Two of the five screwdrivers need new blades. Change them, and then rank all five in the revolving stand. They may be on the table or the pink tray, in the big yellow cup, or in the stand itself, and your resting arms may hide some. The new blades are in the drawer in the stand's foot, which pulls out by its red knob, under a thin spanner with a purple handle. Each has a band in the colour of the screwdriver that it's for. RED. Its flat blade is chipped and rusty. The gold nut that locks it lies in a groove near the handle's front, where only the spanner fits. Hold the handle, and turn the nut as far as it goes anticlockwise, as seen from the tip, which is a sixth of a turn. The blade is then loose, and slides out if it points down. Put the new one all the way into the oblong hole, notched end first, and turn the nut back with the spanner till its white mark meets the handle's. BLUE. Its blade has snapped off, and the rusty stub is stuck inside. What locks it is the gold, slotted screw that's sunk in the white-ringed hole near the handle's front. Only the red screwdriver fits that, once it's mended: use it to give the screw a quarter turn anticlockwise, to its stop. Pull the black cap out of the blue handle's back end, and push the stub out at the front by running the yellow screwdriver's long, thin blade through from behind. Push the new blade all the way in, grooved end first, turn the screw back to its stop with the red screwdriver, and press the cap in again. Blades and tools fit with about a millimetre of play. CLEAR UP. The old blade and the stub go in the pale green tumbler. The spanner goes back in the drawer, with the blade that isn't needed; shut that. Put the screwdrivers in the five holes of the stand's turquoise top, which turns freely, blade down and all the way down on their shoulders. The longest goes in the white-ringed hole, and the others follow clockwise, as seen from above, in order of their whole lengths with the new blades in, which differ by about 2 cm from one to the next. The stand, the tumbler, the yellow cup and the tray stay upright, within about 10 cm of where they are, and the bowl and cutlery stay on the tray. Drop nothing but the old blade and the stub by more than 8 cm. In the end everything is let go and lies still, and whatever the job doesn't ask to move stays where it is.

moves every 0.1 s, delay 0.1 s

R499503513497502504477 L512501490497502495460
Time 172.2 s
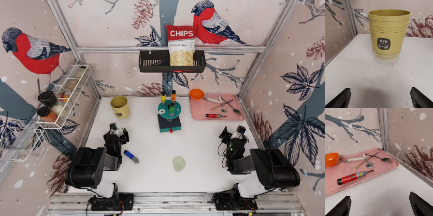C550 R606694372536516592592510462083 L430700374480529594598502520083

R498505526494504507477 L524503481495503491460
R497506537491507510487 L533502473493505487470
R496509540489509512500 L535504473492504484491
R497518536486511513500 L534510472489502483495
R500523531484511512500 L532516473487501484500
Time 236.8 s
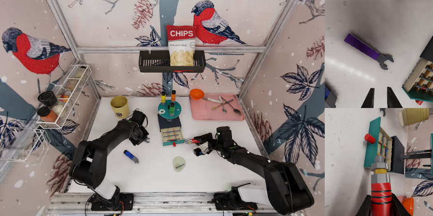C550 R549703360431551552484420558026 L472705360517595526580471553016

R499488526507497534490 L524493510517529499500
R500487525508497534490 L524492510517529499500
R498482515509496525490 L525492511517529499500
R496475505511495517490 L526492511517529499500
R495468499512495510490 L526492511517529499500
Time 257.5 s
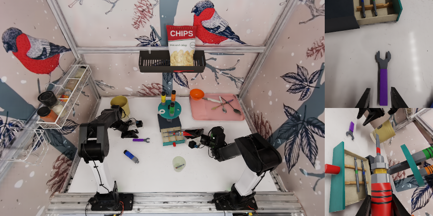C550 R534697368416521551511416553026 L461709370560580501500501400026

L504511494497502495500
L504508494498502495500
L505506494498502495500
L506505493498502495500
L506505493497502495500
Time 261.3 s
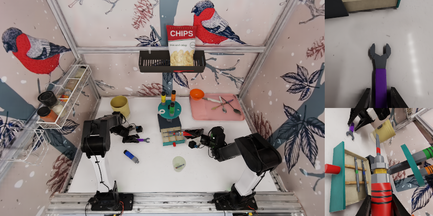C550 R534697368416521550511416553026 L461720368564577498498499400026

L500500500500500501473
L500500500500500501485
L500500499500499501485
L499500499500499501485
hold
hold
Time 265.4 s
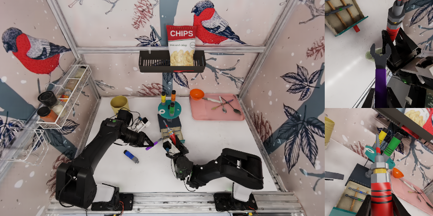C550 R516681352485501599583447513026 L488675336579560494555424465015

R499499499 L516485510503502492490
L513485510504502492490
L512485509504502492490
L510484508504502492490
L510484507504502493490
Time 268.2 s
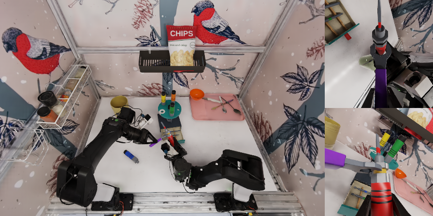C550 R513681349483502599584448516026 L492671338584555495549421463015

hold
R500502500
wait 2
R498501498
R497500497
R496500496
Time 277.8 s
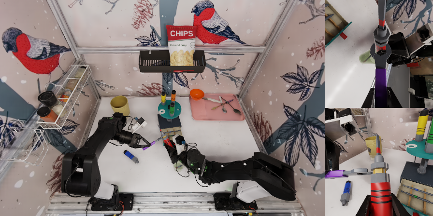C550 R506680343433515572574512566026 L484674335589544488532421449015

hold
R508500488497501504490 L497505497504502502490
R516500475495502508490 L494510494509505505490
R522500468493503511490 L492513492512507506490
R522493465492505516490 L491517490515509508490
R522490466491508519490 L491520488516510509490
R518492476493508516490 L493517488514508507490
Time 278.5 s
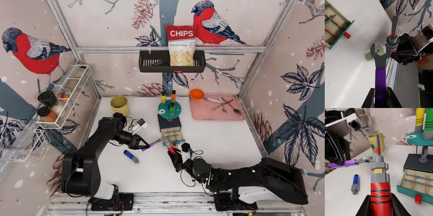C550 R511682330431514571571526565026 L482678334585551488533430437015

R515494478491510516490 L495517493517509508490
R512494477490511518490 L497519498520510508490
R506495471488511520490 L501522504522512509490
R502495473487512522490 L504523507524512510490
R495497480487514522490 L509523514525512510490
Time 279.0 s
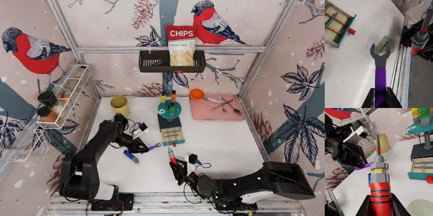C550 R512681316431509572567548557026 L482684334578562489530448420015

R488495483487514522490 L512523520526511509490
R476489486487514524490 L517521527527510509490
R470486488487513525490 L520521532527509508490
R478489494490510519490 L515517526520506506490
R477492496491509517490 L516517529518504505490
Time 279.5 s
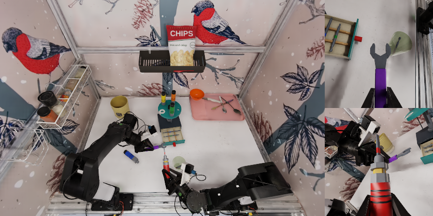C550 R501681309438505578558570542026 L489691341570571497521476405015

R473494496491508515490 L519515531518504505490
R467496494492507514490 L522514531518505505490
R478498495495504509490 L526511535519504504490
R493500498497503504490 L529506541521504503490
L532503544522504502490
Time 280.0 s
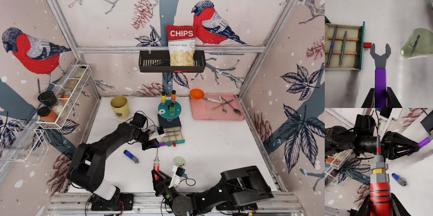C550 R491679308442502582547582532026 L497698350565576504515493401015

L533502544521503502490
L530502541519503502490
L526500537517502501490
L522499532515502500490
L517498526513501500490
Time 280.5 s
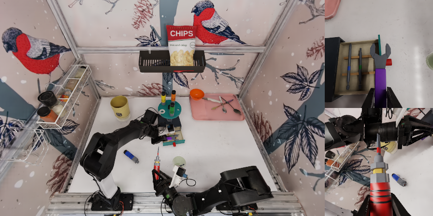C550 R492680308444502582547583530026 L507701362563577513509510401015

L513501520510501499490
L509503515508500499490
L507505513507500499490
L506505511506500499490
R500498500 L506507509505500499490
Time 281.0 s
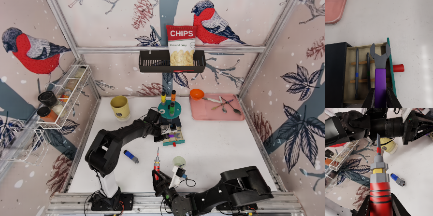C550 R492680307444503583549582530026 L510703366562576517508515402015

R500497500 L506508508505500499490
R500498500 L505508507505500499490
R500498500 L504507506504500499490
R500498500 L503506504503500499490
R500498500 L502506502
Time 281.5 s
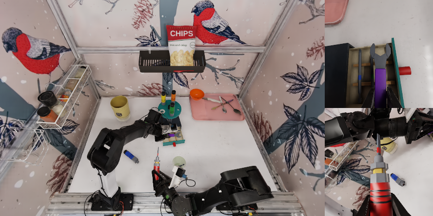C550 R492680307444503583549582530026 L511705368562576519508518402015

L502505501
L502504501
L502504500
L501504500
L501504500
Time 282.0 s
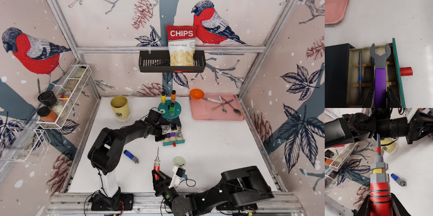C550 R492680307444503583549582530026 L511705368563575520508518402015

L501502501
hold
hold
hold
hold
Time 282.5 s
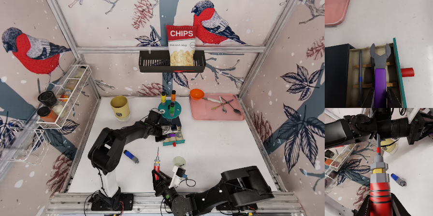C550 R492679307444503583549582530026 L511706368563575521509520402015

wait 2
L500506503
L500512506
L500511506
L500509505501500499490
L500505504503501499490
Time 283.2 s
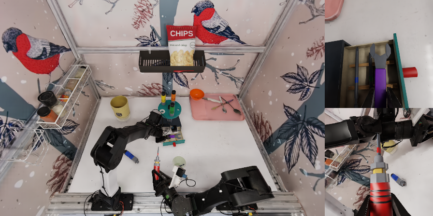C550 R492679307444503583549582530026 L511711369562576519508518402015

L501506504503501499490
L500505504
L500505503
L500504502
L500506502
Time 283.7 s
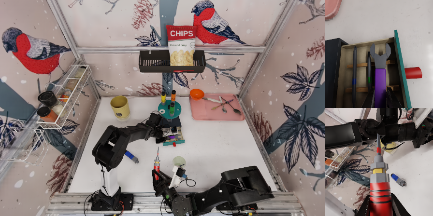C550 R492679307444503583549582530026 L511713369563575520508519402015

L501507502
L501505502
L501502502
L500499502
L500498501
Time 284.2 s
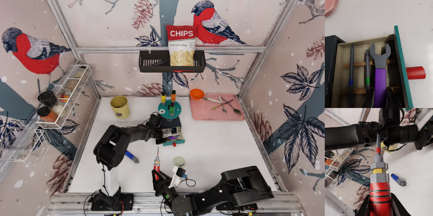C550 R492679307444503583548582530026 L511715369563575520508520402015

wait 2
L500498501
hold
L500499501500500499514
L500499501500500499508
L500499500500500499506
hold
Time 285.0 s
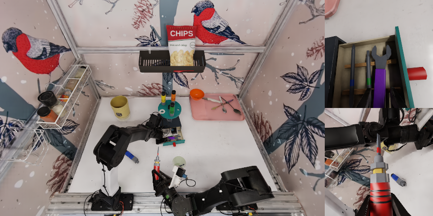C550 R492679307444503583548582530026 L512715369563575521508520402023

hold
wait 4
L501487497
L501476494
L500466492
L499456492500499500500
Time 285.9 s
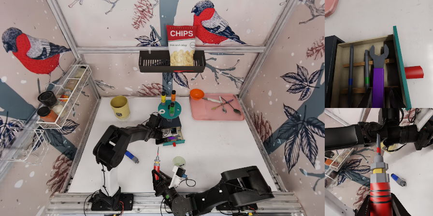C550 R492679307444503583548582530026 L511713368563575520508519402023

L491459492495493500521
L481467491490486501521
L472478488485480502511
L468484487483477503500
L464489488482475503500
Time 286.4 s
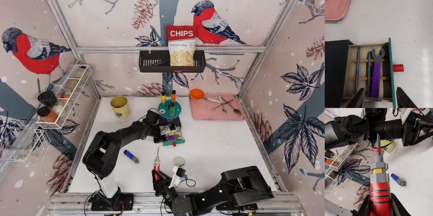C550 R492679307444503583548582530026 L507701364561576521519511402043

L463494486481475504500
L463496485481474504500
L463496485481474504500
L464496485481474504500
L464496486482474504500
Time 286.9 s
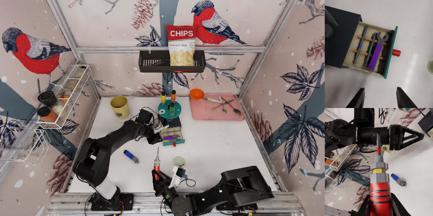C550 R492679307444503583548582530026 L495698360554581520546492411043

L465498486482474505500
L466498485482474505500
L466499485482474505500
L466499485483473504500
L467498486484473505500
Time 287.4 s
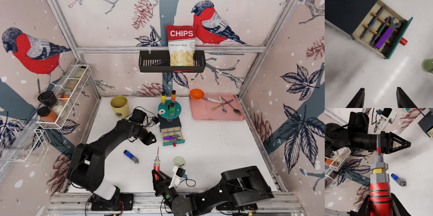C550 R492679307444503583548582530026 L484697356547587518569477431043

L468498485484473505500
L469500485484473505500
L469500485484473505500
L469500486485473505500
L470501486485473505500
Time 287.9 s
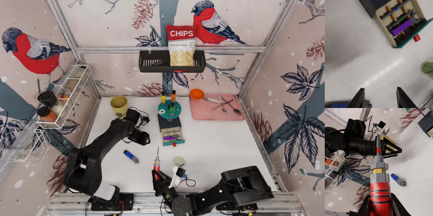C550 R492679307444503583548582530026 L475697353539591515586469460043

L471501486485473506500
L472502485485473506500
L472502485485473506500
L472502486486472506500
L473502487486472506500
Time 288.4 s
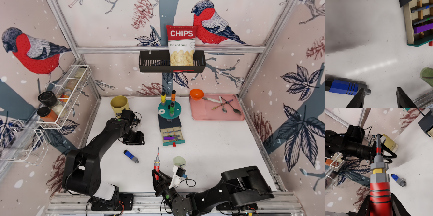C550 R492679307444503583548582530026 L467698350533594510594468493043

L474503487486473507500
L475504486486473507500
L475505486486472507500
L476506487486472508500
L476508487485472508500
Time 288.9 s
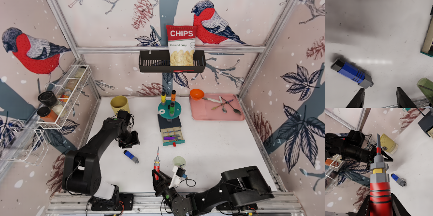C550 R492679307444503583548582530026 L461699347527596507592472526043

L477510487484472508500
L478513487484472508500
L479513487484472509500
L480513488485472509500
L480514488484472509500
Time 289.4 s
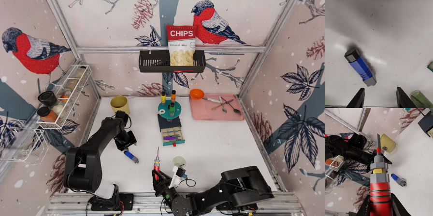C550 R492679307444503583548582530026 L456702346522598501581481556043

L480515488484472510500
L482515488486478509500
L485514488490484508500
L487513489492489507500
L489513490493491506500
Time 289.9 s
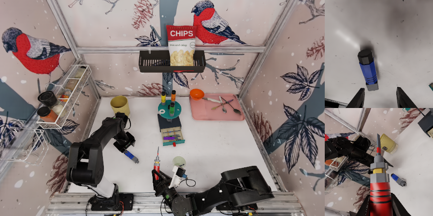C550 R492679307444503583548582530026 L453707345519598495566491575043

L489512493494493506500
L489512493494494506500
L489512493494494506500
L490510493495495506500
L490507492495496505500
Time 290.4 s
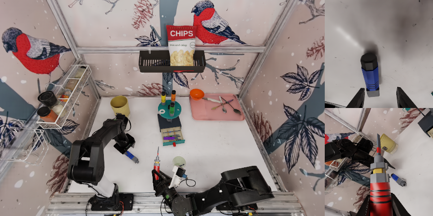C550 R492679307444503583548582530026 L453711345518598494562493578043

L490504493496497505500
L491503492495498505500
L491503492495498505500
L491503491495498505500
L492502491495498505500
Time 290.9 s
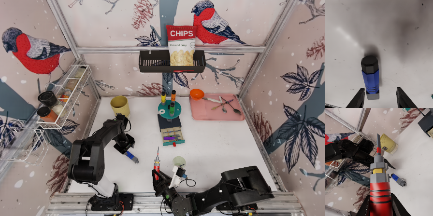C550 R492679307444503583548582530026 L452712345517598494561495579043

L494501493496499503500
L497501494497499502500
L498500497
hold
hold
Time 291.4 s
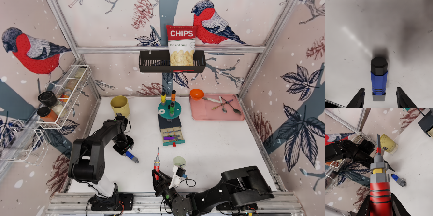C550 R492679307444503583548582530026 L450712343514599490560500580043

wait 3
L501507501
L500512500
L500513500
L500513501500500500500
L501511504
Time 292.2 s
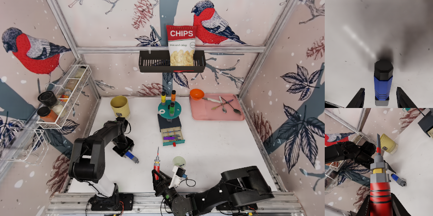C550 R492679307444503583548582530026 L450715341513598488560501580043

L501512504
L501509503
L501508504
L501509504
L500511503
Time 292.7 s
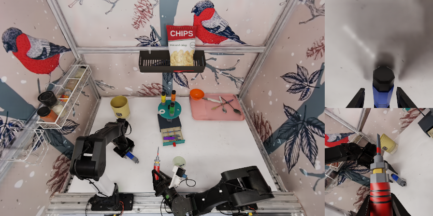C550 R492679307444503583548582530026 L450718342513598488560501580043

L501509502
L501506503
L501503504
L501502503
L500502502
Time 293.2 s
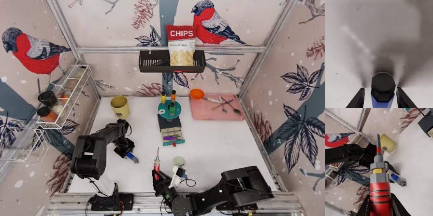C550 R492679307444503583548582530026 L450720342513598489560501580043

L500502502
L501502501
hold
hold
L500500501500500499460
